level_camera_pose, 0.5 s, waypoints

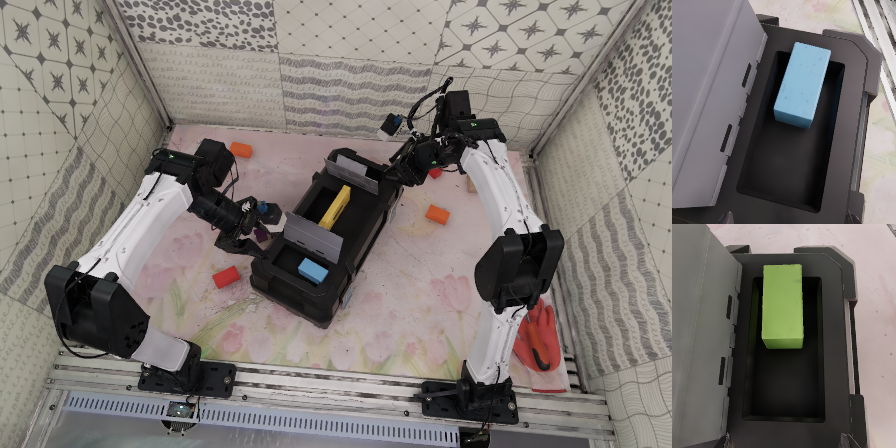R 142 696 556, -63 73 27, 45 6 89, 50. L -122 699 362, 66 73 -18, -25 0 -97, 50. Camera 934, 2 86 51, 100 -2 0
R535674389437573527545506589050 L470675340566573482475500403050

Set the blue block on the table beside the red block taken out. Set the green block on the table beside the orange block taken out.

R527673393439573531548502588051 L477673337565572477468499405051
